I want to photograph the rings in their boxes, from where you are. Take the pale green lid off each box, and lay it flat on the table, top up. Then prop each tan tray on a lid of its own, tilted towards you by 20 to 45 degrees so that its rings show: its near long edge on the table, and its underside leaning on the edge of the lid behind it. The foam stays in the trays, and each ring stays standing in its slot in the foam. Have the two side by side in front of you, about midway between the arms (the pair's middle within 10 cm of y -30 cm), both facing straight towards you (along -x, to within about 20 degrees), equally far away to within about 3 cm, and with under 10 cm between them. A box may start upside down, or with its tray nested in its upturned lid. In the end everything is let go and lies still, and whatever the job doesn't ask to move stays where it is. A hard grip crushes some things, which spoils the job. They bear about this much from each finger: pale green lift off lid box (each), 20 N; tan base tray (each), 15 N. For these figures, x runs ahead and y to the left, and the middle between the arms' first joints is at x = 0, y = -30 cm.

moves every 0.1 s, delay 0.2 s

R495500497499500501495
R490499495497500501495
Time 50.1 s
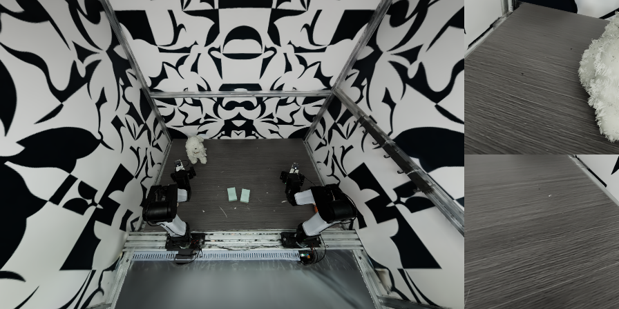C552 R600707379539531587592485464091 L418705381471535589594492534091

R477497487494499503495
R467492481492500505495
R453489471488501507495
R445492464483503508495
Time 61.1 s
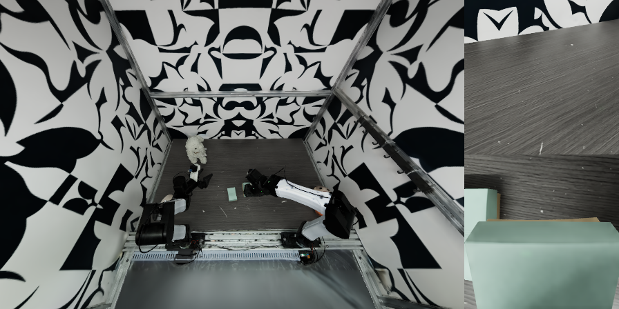C552 R522703338462587533591529529050 L472689365573516567569483429072

R471460519538463532500 L564471468512547497500
R472456517539462533500 L557474469511544497500
R473452515540461534500 L545479473509536497500
R474449511541460534500 L536482478507530497500
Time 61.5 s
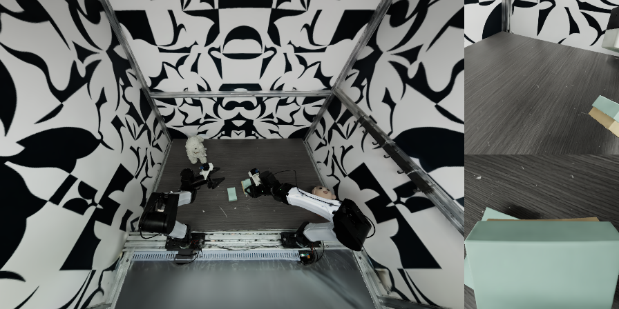C552 R521701341434565538571536561050 L495681356596508526526490404072

R476450508541460533500 L523487483505521498500
R479454503541461532500 L516490488504515498500
R483456499539464529500 L508493493503509499500
R487457495537466527500 L504496496501505499500
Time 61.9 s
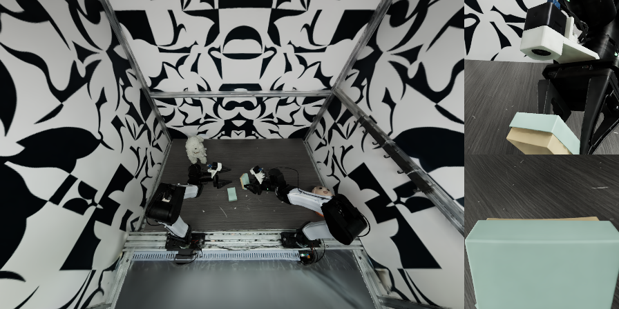C552 R518694346410533530540531586050 L505676351600505501501496400072

R490459492533471523500 L502497498
R493462492530475520500 L501497500
R494465493525480516500
R496470495521485513500
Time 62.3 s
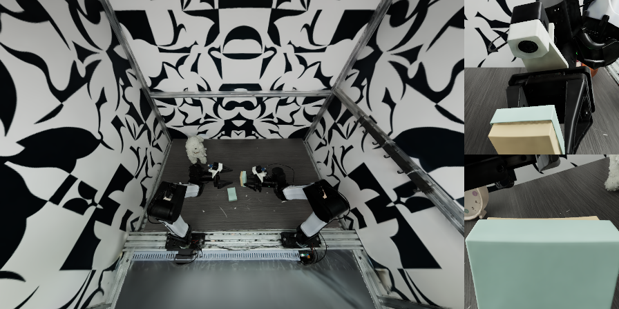C552 R516689345401509512513515598050 L506675349600504498498497400072

R498477495515489509500
R499484496510492506500
R499489498507494504500
R499492499505496503500
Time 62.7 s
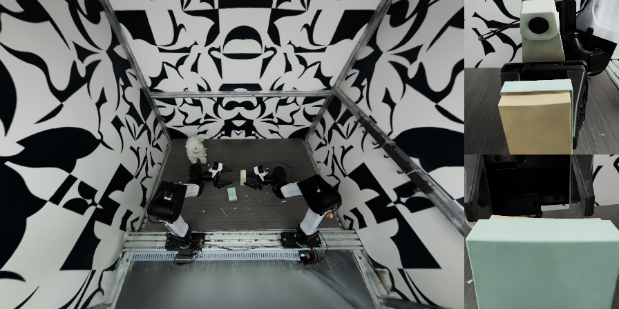C552 R516684344400499503503503600050 L506675349600504496497496400072

R499494500504497502500
R500496500503497501500
R500497501502498501500
hold
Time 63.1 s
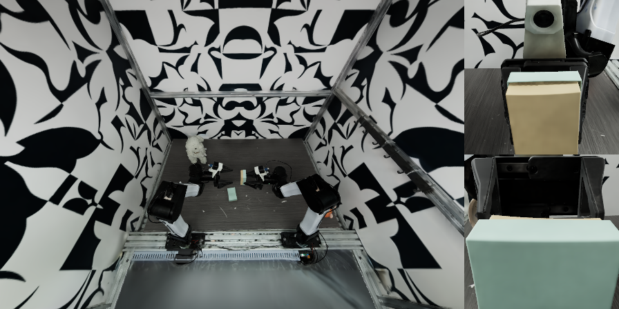C552 R516682344400497500500499600050 L506675349600504496496497400072

hold
hold
hold
hold
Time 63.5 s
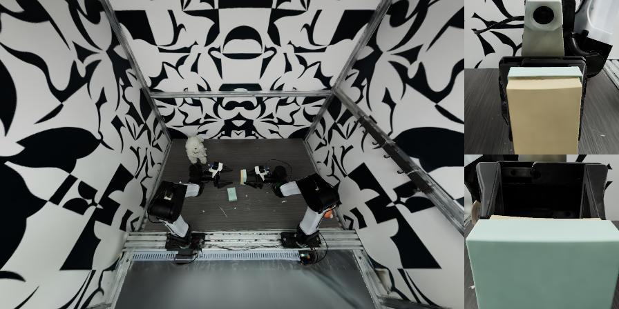C552 R516681344400496499499498600050 L506675349600504496496497400072

L506500500
L511500501
L520500502
L525501505
L524503505
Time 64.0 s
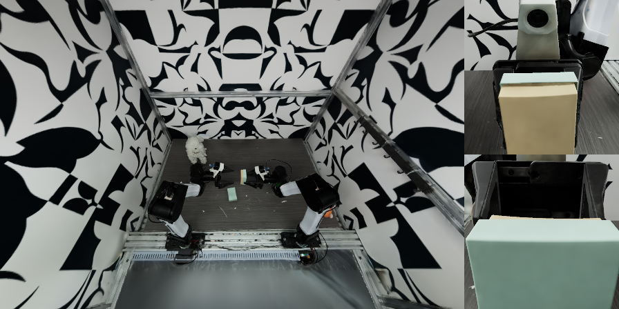C552 R516681344400496499499498600050 L509675348600503494494497400072

L520503506499496501500
L513504506499496501500
L509503506500496501500
L506503505500497501500
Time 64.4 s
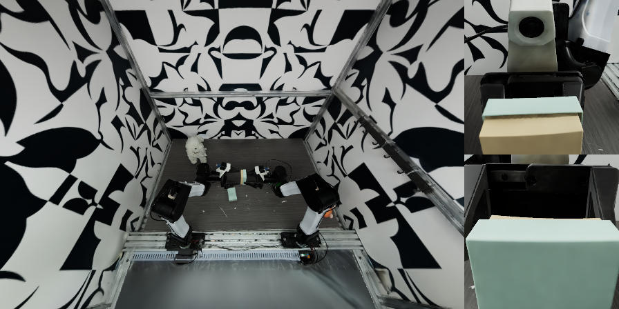C552 R516681344400496499499498600050 L517675348600503493493497400072

L504503504500497501500
L502503504500497501495
L501503504500497500495
L500502504500498500495
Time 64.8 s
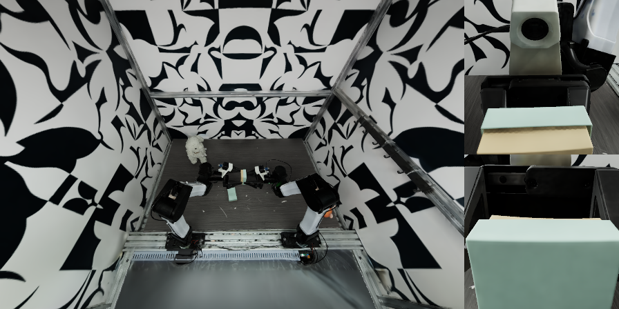C552 R516681344400496499499498600050 L519675348600504494494497400070

L500502503500498500495
L500500502500498500495
L499500502500499500495
L499500501501499500495
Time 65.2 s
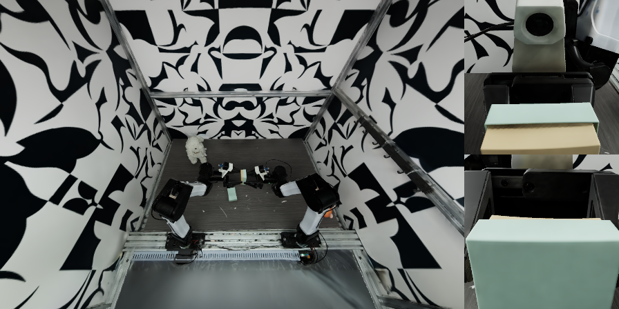C552 R516682344400496499499499600050 L519676349600504495495496400063

L499500500501500500495
L499500500501500500495
L499500500500500500495
L499500500500500500495
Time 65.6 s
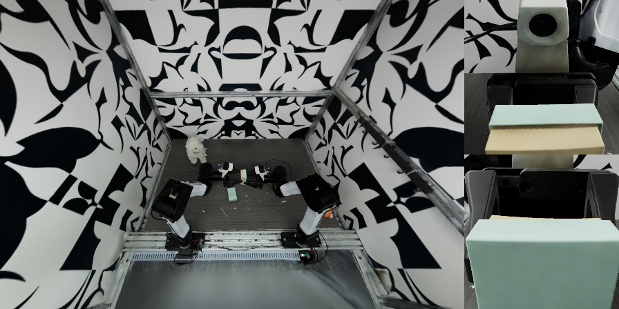C552 R516682344400496499499499600050 L519676349600504496496497400056

L500500500500500500495
L500500500500500500495
L500500500500500500495
L500500500500500500495
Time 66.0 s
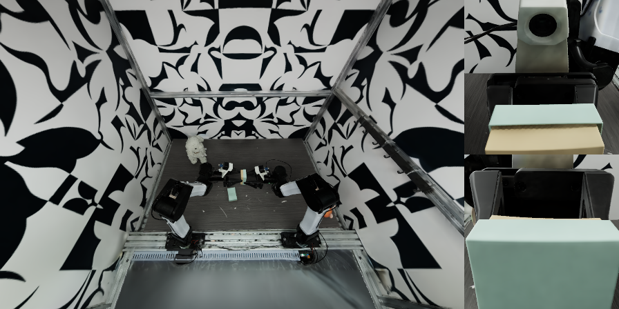C552 R516682344400496499499499600050 L519676349600504496496497400049

L500500500500500500495
L500500500500500500495
L500500500500500500495
L500500500500500500495
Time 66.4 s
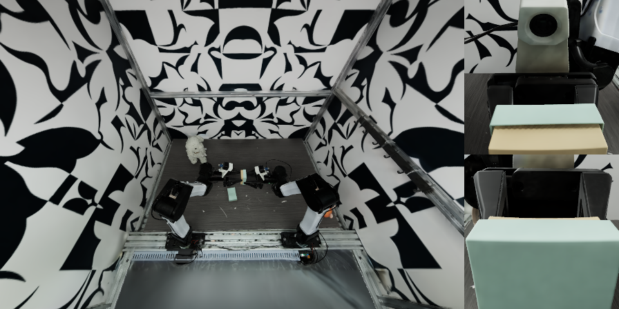C552 R516682344400496498498499600050 L519676349600504496496497400046

L500500499500500500509
hold
hold
hold
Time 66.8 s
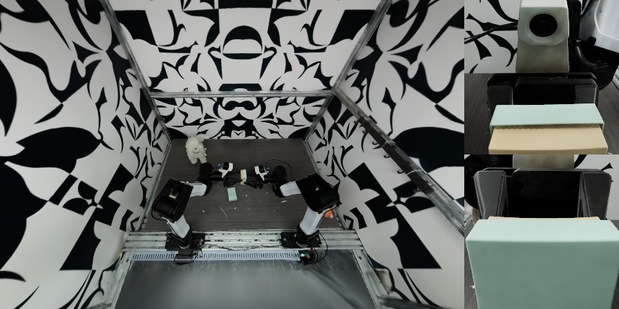C552 R516682344400496498498499600050 L519676349600504496496497400046

R505500500 L495500500
R509500500 L490500500
R517500499 L483500499
R524500499 L476500498
R523499498501500499500 L470499496
R519496496503499499500 L468496493
